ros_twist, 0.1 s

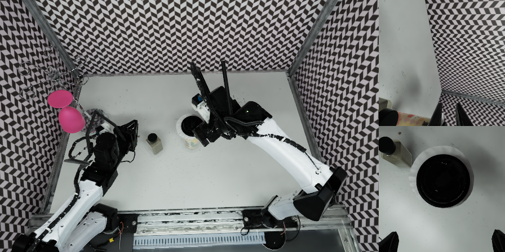R 275 -65 249, 37 32 -87, 66 -75 0, 89. L 323 198 205, 92 -30 -27, 25 -8 96, 14. Camera -88 5 927, 48 -1 -88, -3 -100 0

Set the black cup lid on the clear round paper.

right_twist: {linear: {x: 0.008, y: 0.003, z: -0.009}, angular: {x: -0.05, y: 0.05, z: 0.00}}
right_gripper: {position: 0.090}
left_twist: {linear: {x: 0.000, y: 0.000, z: 0.000}, angular: {x: 0.00, y: 0.00, z: 0.00}}
left_gripper: {position: 0.014}
